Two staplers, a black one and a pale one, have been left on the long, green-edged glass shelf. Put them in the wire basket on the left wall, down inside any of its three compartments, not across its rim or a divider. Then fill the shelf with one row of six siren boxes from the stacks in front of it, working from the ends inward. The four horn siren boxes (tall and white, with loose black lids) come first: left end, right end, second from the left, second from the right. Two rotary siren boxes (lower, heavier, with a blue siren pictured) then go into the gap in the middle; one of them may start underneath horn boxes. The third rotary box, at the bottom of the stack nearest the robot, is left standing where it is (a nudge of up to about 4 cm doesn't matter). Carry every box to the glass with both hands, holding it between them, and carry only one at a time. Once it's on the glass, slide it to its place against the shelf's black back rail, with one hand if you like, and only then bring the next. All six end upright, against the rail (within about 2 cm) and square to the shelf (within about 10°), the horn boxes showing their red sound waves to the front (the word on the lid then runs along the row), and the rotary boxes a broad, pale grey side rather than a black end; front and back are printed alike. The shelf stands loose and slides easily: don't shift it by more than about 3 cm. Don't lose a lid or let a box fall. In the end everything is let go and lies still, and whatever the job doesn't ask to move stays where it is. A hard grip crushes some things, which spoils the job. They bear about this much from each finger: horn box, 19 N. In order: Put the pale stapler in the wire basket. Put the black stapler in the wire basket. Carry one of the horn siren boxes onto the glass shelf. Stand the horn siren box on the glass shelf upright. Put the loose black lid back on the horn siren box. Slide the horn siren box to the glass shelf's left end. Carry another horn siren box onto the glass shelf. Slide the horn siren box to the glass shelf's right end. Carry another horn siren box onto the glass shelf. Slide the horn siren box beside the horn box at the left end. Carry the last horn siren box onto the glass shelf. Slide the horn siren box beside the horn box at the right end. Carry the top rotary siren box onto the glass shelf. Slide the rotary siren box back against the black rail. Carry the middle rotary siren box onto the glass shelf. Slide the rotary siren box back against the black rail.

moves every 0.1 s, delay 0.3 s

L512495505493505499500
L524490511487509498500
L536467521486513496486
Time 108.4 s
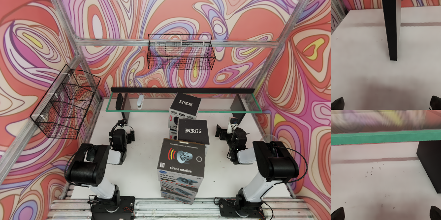C549 R596697391502529596600504496092 L438702384480542589598512516092

L543451524487516495486
L544446521486516494479
L543447517485515494486
L539453515485513494490
L534457515487510494500
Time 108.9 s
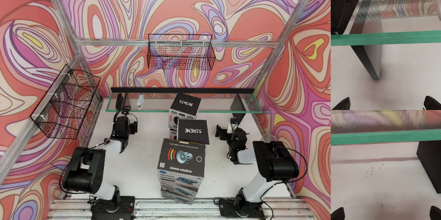C549 R596697391502529596600504496092 L448688394492548587599510503076

L525480517487506496500
L518498520487503497500
L510510512489501498500
L505510504492500499500
L503504497496500499500
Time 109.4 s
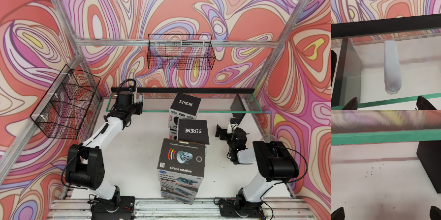C549 R596697391502529596600504496092 L461663406508553584599503489063

L503498499
L504495500
L504495501
L503495501
L502495502
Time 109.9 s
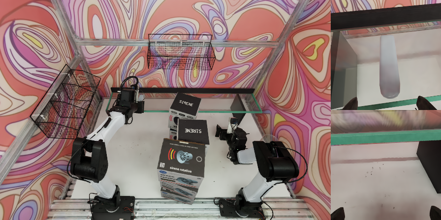C549 R596697391502529596600504496092 L462667407508560579599502489063

L501498501
hold
hold
hold
L500508507501500500500
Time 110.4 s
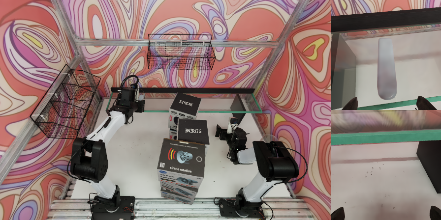C549 R596697391502529596600504496092 L463666408509560580599501489063

L501515514502499500500
L501523519
L501529520501498500500
L500529516
L499528513500498500500
L498520508501498500485
L498511505501499500485
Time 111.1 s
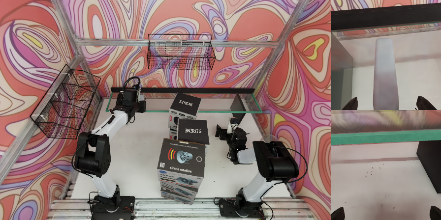C549 R596697391502529596600504496092 L464672413509560579599500489063

L498505502502499500492
L498504502
L497505501
L497506500
L497506500500499501478
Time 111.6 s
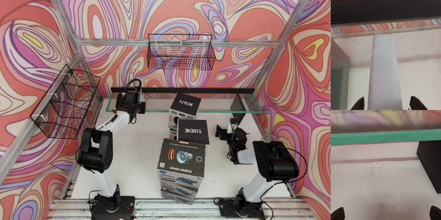C549 R596697391502529596600504496092 L465677415509560579599500489048

L497503500500499500478
L498501501500499500489
L498502500
L499502500
L499502500
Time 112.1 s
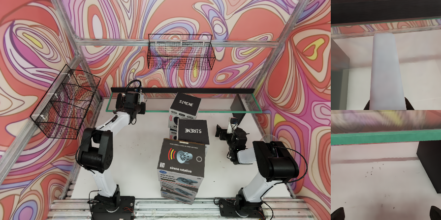C549 R596697391502529596600504496092 L465678415508559580599500490027

L500503499499500501488
L500504498498500501488
L499501495497500501490
L498497493496499501490
L493484489496497501490
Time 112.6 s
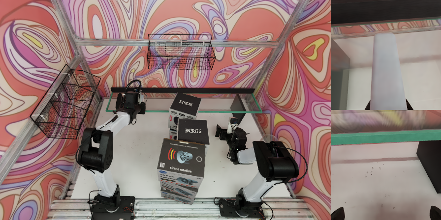C549 R596697391502529596600504496092 L464678415508559580599500490025

L490471486496494501490
L476456479497486502490
L464442475499479502490
L453425472505472501490
L447412471510468501490
L442408468513465501490
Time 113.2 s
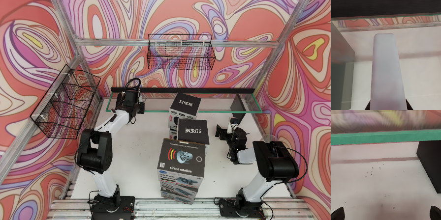C549 R596697391502529596600504496092 L462676412502565576600501496025

L439410465514464501490
L437415461516463500490
L436419457517462500490
L435422454518461500490
L436423452520460500490
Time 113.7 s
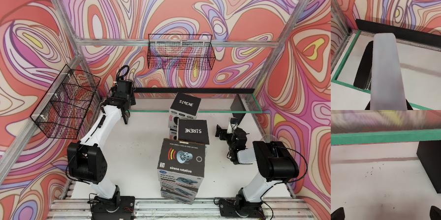C549 R596697391502529596600504496092 L446650403474558577595501532025

L436437453518461499490
L437450454516462499490
L445465459512467499490
L455474466509473499490
L471481475506482500490
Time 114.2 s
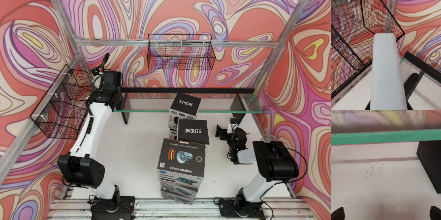C549 R596697391502529596600504496092 L425628392442545568572490569025

L483486483503489501490
L491488487502494502490
L493487489502495502490
L493486490503496502490
L493485490503496502490
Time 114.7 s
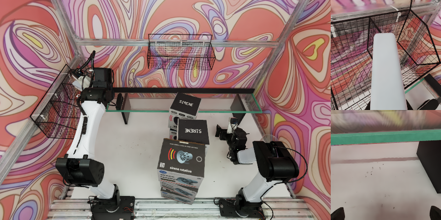C549 R596697391502529596600504496092 L413623385428543555553483583025

L494487491502497502490
L495489492502497502490
L498494494
L499496496
L500497497
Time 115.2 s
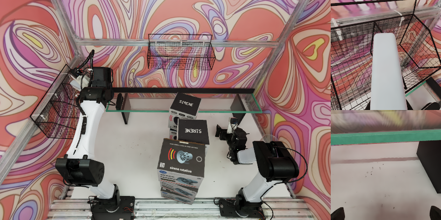C549 R596697391502529596600504496092 L412621384426541553551483584025

L501497498
L501497498
L501498499
hold
hold
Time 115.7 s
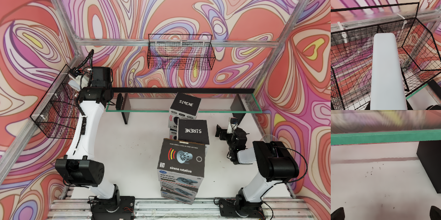C549 R596697391502529596600504496092 L411620383425540552550483585025

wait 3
L497513500495499492490
L493525500489498484490
L489532504487496479490
L490541508484496476490
L493547509483498476490
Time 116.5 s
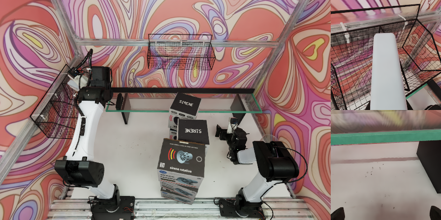C549 R596697391502529596600504496092 L410619382425542552548481585025

L495546507485498476490
L495545505486498477490
L495543506488497478490
L496543507490498480490
L496544507490498482490
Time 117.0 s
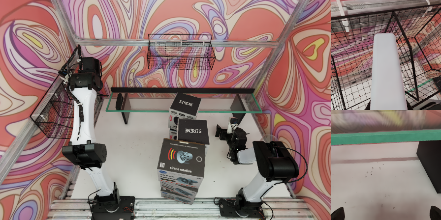C549 R596697391502529596600504496092 L404626385434563541537480591025

L498539505491499485490
L498533505492499488490
L501526503494500491506
L502520502495501494500
L502516502496501495500
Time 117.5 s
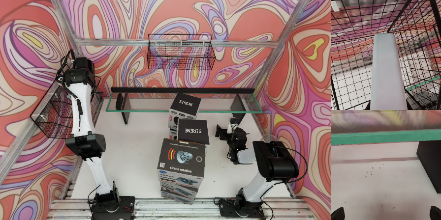C549 R596697391502529596600504496092 L400636387445577533528480594025

L502515502496501496500
L502513502496501496500
L501513502496501496516
L501512501497500497516
L501511502497500498510
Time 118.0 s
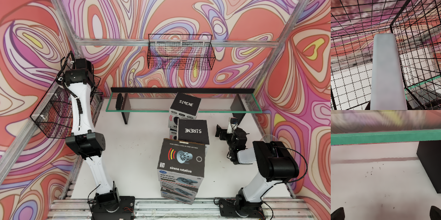C549 R596697391502529596600504496092 L400638387448580531527481594025

L502510502497501498500
L501507502
L501505501
L500504500
L499502499498500500500
